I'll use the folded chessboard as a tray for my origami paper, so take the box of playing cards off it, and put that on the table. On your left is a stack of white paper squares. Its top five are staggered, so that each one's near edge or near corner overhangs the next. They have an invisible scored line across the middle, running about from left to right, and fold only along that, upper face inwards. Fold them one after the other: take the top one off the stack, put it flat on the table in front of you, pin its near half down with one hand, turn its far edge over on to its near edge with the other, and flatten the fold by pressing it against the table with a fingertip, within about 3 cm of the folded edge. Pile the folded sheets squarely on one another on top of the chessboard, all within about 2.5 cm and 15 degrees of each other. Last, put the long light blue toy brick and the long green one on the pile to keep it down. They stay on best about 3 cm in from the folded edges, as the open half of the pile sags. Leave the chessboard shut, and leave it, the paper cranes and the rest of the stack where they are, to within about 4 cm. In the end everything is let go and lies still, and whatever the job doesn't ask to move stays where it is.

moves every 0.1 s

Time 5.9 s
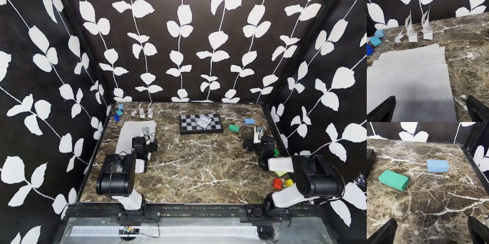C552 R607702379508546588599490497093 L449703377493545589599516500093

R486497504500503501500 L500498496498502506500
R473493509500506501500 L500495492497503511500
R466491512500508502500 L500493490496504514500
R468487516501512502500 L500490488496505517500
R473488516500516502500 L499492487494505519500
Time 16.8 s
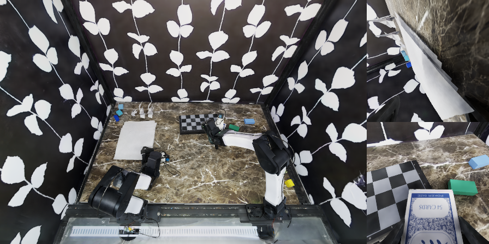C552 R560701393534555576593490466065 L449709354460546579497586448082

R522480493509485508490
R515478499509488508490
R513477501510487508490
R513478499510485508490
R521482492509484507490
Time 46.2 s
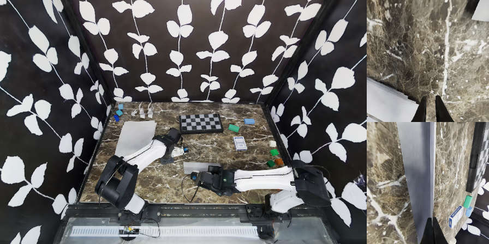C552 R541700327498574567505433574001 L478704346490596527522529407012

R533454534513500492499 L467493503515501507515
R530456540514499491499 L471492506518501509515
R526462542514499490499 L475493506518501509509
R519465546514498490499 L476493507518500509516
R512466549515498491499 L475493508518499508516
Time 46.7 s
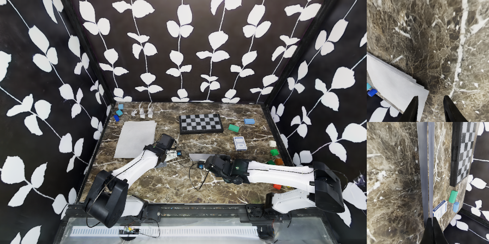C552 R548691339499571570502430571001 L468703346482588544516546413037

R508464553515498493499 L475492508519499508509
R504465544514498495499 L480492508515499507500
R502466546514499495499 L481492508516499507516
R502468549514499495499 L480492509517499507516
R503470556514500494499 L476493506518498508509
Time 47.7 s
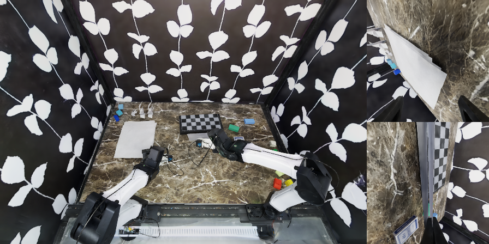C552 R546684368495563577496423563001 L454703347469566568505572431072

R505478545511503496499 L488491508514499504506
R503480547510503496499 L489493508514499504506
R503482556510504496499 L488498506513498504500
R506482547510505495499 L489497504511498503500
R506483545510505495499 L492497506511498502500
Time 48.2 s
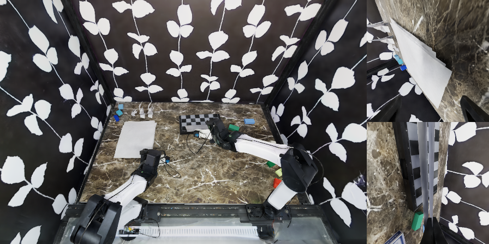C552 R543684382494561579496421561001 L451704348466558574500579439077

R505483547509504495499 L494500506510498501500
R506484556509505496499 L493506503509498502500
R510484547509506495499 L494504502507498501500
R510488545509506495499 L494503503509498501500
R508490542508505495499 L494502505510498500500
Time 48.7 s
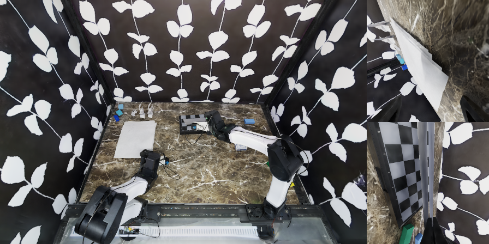C552 R539685396492560580495420560001 L450708349465554577498581442077

R508491544508505495499 L494505503509498500500
R512496536508506495499 L495499503508498500500
R514499526508506494499 L496498501506499499500
R514500519508506494499 L497498499504499499500
R515500516507507495499 L497499498503499499500
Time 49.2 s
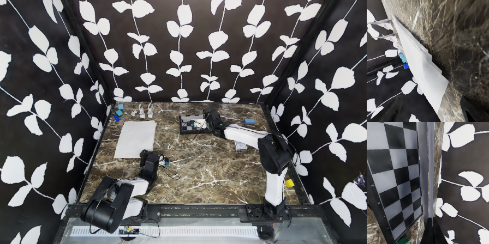C552 R537690404491559580495419558001 L449709350464549579497584446077

R517500514507507495499 L498499499
R518501512506507494499 L498499498
R519503511506508494499 L498499499
R520504511505508494499
R520505510505508494499
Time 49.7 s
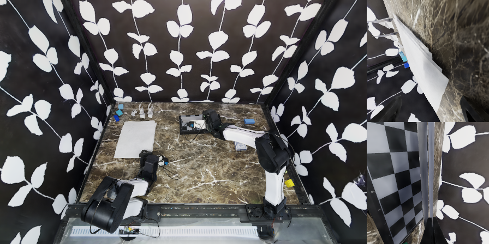C552 R537693405490558581495418558001 L448709350464548580498585448077

R520502510505508494499
R520499510505508494499
R520496510505508494499
R520496510505508494499
R520496510505508494499
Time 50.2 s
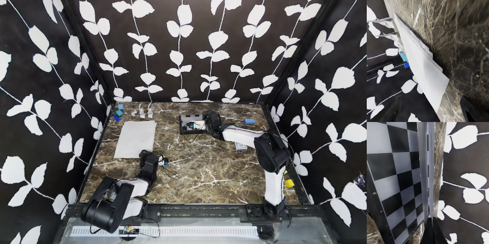C552 R537694405490557581495418557001 L448709350463548580498585448077

R521496510505508494499
R520497509505508493499
R517497506504507494499
R511497504503505495499
R507497502502503497499
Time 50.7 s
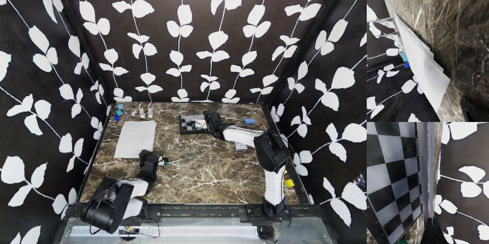C552 R541693407497555584495416554001 L448709350464548580498586448077

R505498501501502498499
R502499500
hold
hold
hold
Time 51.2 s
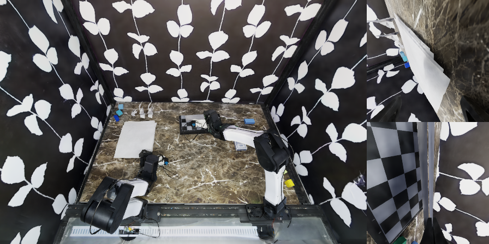C552 R542693407499554584494416554001 L448709350464548580498586448077

hold
R499506499 L500504501
R499513499 L500507502
R499518499 L500507507
R499521500 L501505510
R498514501 L501505507
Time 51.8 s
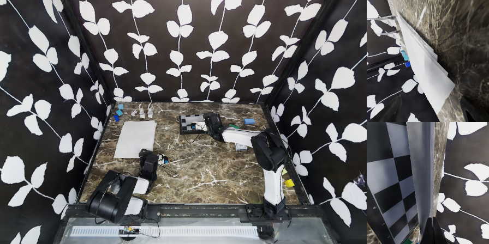C552 R542698407500555584493417555001 L448709351463546581500587451077

R498509499 L502505507497501501500
R498506498 L502506507497502501500
R498507497 L502506508497502501500
R497506497 L503506507496502501500
R496505498 L503504507496502501500
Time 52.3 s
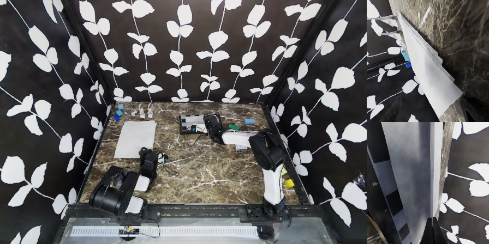C552 R543702406500555584493416555001 L447709354462545581500587451077

R496507498 L503503507496502501500
R496508498 L503502508496502501500
R497509498 L503501508497502502500
R497506499 L502501506497501502500
R497503499 L502501505498501502500
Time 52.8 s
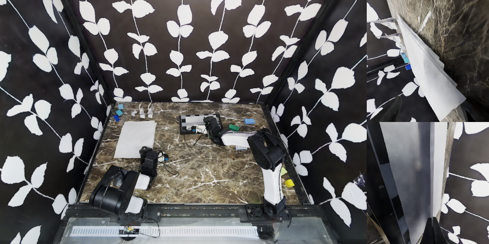C552 R543704405500554584494416554001 L448709355464547581500586450077

R497503499 L502501504
R497503498 L501501504
R498503498 L501501504
R498503498 L502501504
R499503499 L501501504
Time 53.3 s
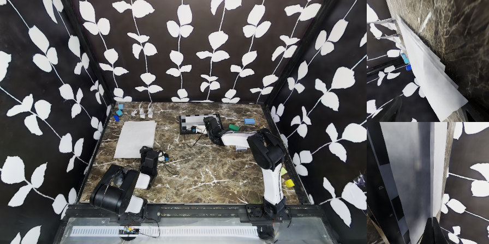C552 R543704406499554584494416554001 L448709356464547580499586449077

R499502499 L501501502
R499502499
R499502499
R499501499
hold
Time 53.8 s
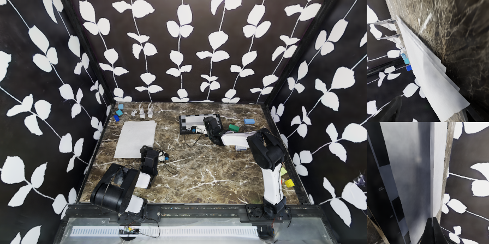C552 R543704406499554584495416554001 L448709356463547580498586449077

hold
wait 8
R500501499500500500514 L500501499499500500485
R500501499500500500511 L500501499499500500485
R500501500500500500508 L500499500500500499491
R500498501 L500496502
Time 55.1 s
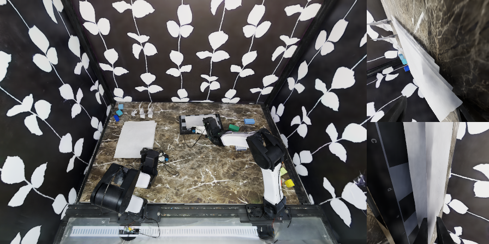C552 R543706405500555584494417555012 L448711355463549579497584446063

R500496502 L501495503
R500496502 L501495503503500499500
R501492498 L500495503503499499484
R501488493 L500495503503499499484
R502477483 L500495503503500499476
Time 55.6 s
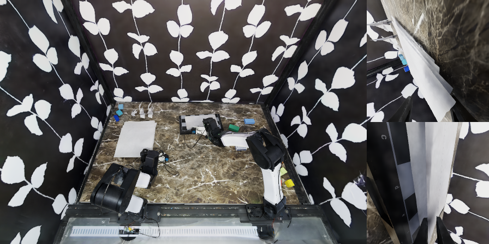C552 R543707404500556583493417556012 L448711356464549579497584446048

R501463475 L500496502502500499484
R500449471503501503500 L500497501502500499476
R501444470502502504500 L500498501501500500484
R503457477501502503500 L499499500500499500491
R507469475493503503500 L499497500500500500483
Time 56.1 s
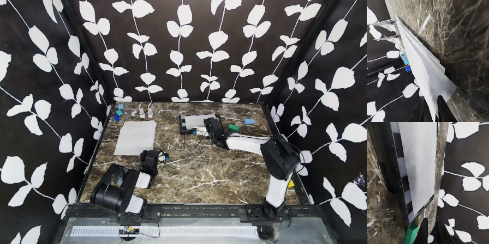C552 R542693393498555583494417555012 L449709356464547580498586449011

R510477472485504503500 L499494500500500500483
R509479468478505504505 L499489501
R504473468477505507505 L500487501
R502479469477505508521 L502478498496500501500
R504491467476504507518 L505472495495500502500
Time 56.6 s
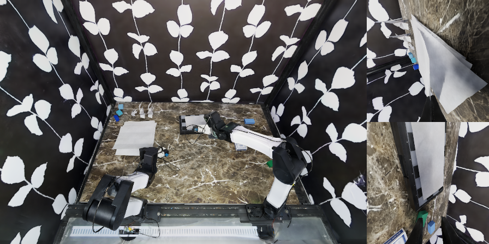C552 R544687386501570571499429570025 L449701358464544583500588453000

R506499470478503505510 L505475492493500502500
R506500471479503505519 L505479489491500503500
R505500473479503505518 L503483486489499504500
R503499477482503505510 L502485486489499504500
R503500480483504505518 L502483487491498504500
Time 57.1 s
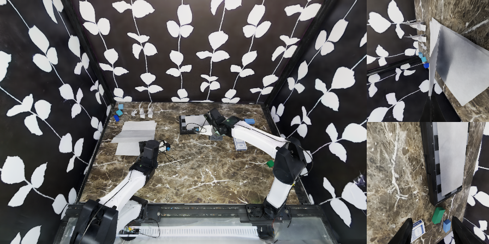C552 R544686377499585553503447585052 L452685359466543584501589455000

R505504482484504504518 L501486488491498504500
R505504484485504504510 L500490489492498504500
R504501486487503503500 L499491490493498504500
R503499488489503503500 L499493491494499504500
R502498490491502503500 L499494493495499503500
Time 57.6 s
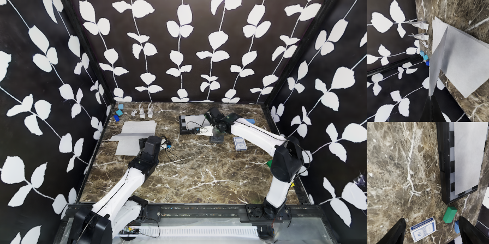C552 R545688373499592540506460591070 L453677357465546582500587451000

R503498490490502503518 L499498494496499503500
R504499489489503504518 L498501495497499503500
R503498489488503504510 L499503496497499502500
R503499487487503504500 L499502496498499502500
R503499486487503504500 L499502497498499502500
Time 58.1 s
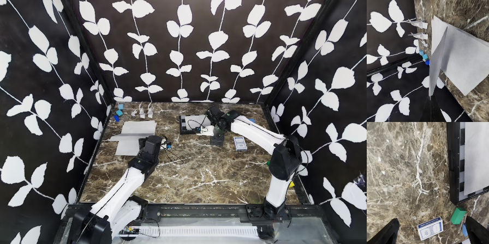C552 R546688370497595531508469595087 L453676356464547581500586450000

R503499488490503503500 L499501497
R503498491493502502500 L499501498
R502497494495502502500
R501496497497502502500
R501496497497502502500
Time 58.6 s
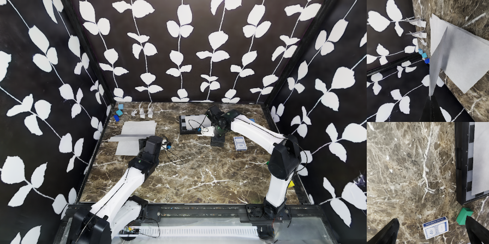C552 R546689368497597525510476596087 L453677355463548580499586448000

R501496498497502502500
R501496498498501502500
R501498499
hold
hold
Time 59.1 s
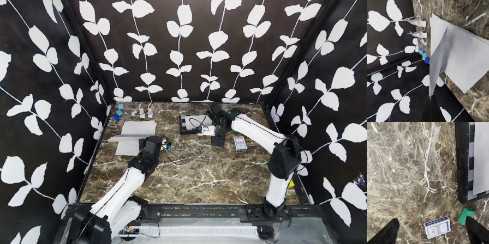C552 R546688367496597523511478597087 L453677355463547580499586448000

hold
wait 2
L515501497
L530501493499502500500
L540502490
L525502490
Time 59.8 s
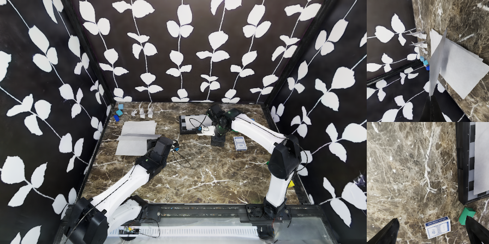C552 R546688367496597522511478597087 L463676355468548582496585448000

L521504489500496501500
L522504488500495501500
L531504487500496501500
L522503489500496501500
L519503489500495501500
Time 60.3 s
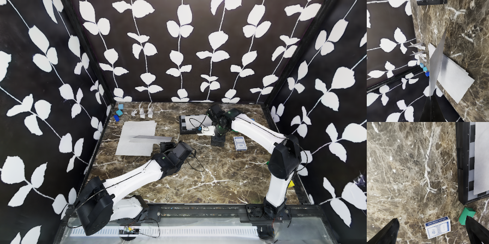C552 R546688367496597522511478597087 L479677351470549582495585448000

L520503488500495502500
L529503487500496502500
L521503488500497502500
L518503488500496502500
L520503488500497503500
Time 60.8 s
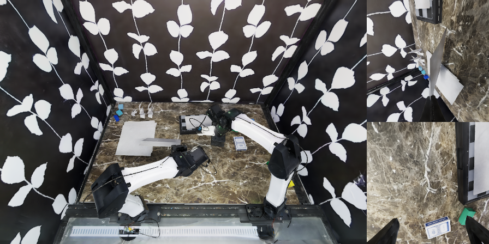C552 R546688367495597523511478597087 L493678348470550582497585447000

L528503488500498504500
L520504489500498504500
L518503490500497504500
L520502490500497505500
L528502489500498505500
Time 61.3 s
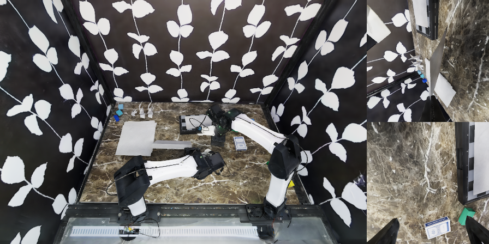C552 R546688367495597523511478597087 L509678345472550582498585447000

L520503489500499505500
L517503489500499506500
L519503490500499507500
L528503490500500507500
L520504491500500507500
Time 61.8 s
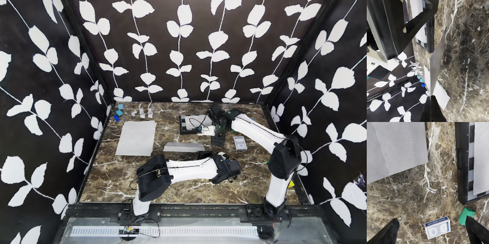C552 R546688367495597523511478597087 L523679342473551582499585447000

L517505489499500507500
L518507489499499508500
L526509487499500508500
L523520483498500508500
L516528479498500509500
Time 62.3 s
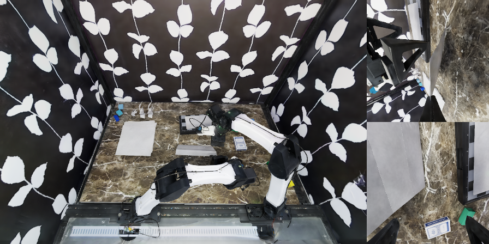C552 R546688367495597523511478597087 L539682336475551583499585448000

L509531480497499509500
L505536480497499508500
L501539480497498507500
L498540480497498507500
L496541481497498507500
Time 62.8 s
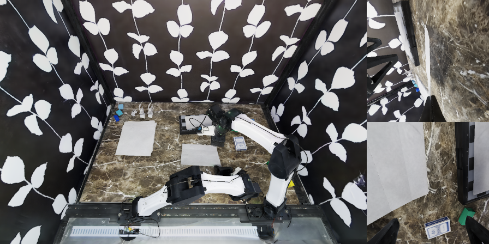C552 R546688367495597523511478597087 L545695329474552582496584446000

L494542483498498507500
R495514498493500499500 L492540487498499506500
R490528497485500499500 L490540489499499505500
R486542496478500498500 L488530493499499506522
R485554492473500497500 L488521496499499506522
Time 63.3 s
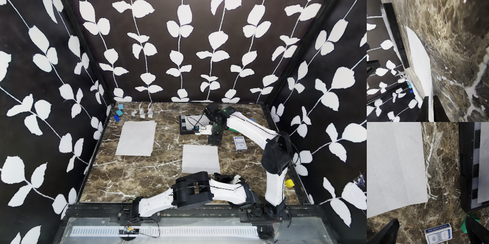C552 R543694370496599514511486598087 L546707324474552581497584445014

R491542487478500497500 L488513498499499507516
R492537484479500498500 L486511490499499507500
R491533484479500499500 L484512480499499508500
R490534488481500499500 L473508480498502507500
R494536487482500498500 L461504484498505507500
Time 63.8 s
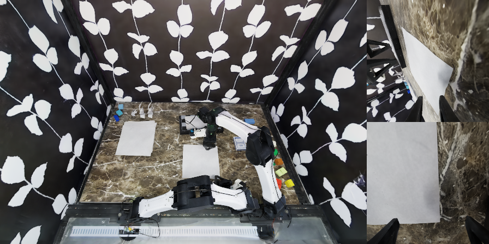C552 R538707369497600494511506599087 L544710319476553582497584445022

R500529484486500498500 L452501503497507504493
R501520487490500499500 L458493519496509497493
R501516489493500499500 L465492530496510493495
R501516490493499499500 L478496526497509494500
R502519490494499499500 L481501525498511495493
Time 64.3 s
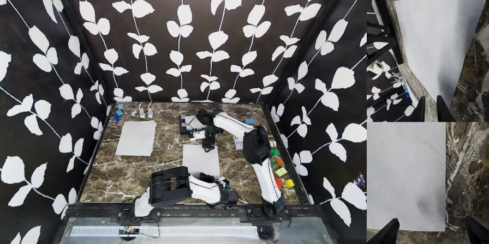C552 R538710368498599490511510599087 L527709325485557581496581442013

R502521490493499498500 L480505524498513496494
R502524490493500498500 L470505527497514496500
R502521491494500498500 L479501524498511496500
R502519490494500498500 L484500523498512495492
R502518489493500498500 L486503521498513495492
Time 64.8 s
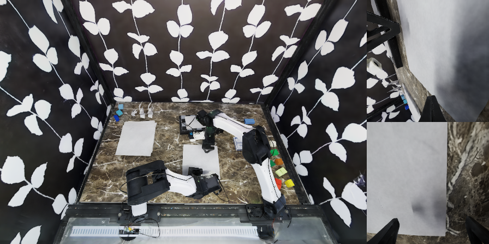C552 R538712368498599490511510599087 L516710334497559580495580440000

R502516490493500498500 L480506520497513496500
R502516490494500498500 L486503516498511497500
R502516490494500498500 L498506509499510498500
R502514490494500498500 L503511504499508498500
R501509493496500499500 L501517502499506500500
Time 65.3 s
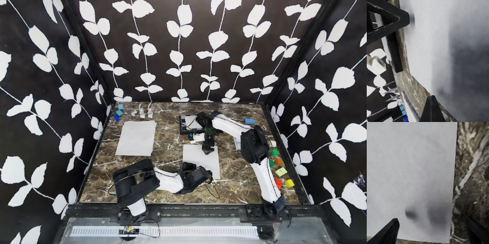C552 R539716366499599487511514598087 L512711339507560580494580440000

R501504495 L496521501499504502500
R501500496 L494522500498503503500
R501500496 L493518497498502503500
R501501496 L493516495
R501501496 L492516493499501502500
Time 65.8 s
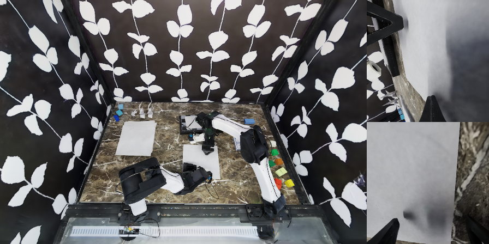C552 R539716366499599486511514598087 L514715340509560580494580440000

R501501496 L490518491498501503500
R501500496 L490516492498501503500
R501501496 L491512493
R501500496 L491510495
R501501496 L490510495
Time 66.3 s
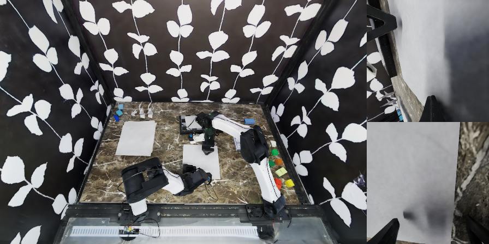C552 R539716366499599486511514598087 L513717339510560579493580440000

R501500497 L490510495499500503500
R501501497 L490511495499500503500
R501501497 L492509496499500503500
R501501496 L493508496498500503500
R501501496 L493508496498500504500
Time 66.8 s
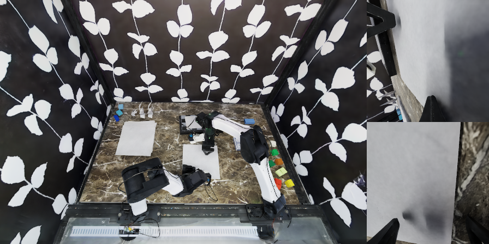C552 R539716366499599486511514598087 L513717339510559580494581441000

R501501496 L493508496497500504500
R501501496 L494507496497500504500
R501500497 L494507497497501503500
R501500497 L495506497498501503500
R501501496 L495506497498501503500
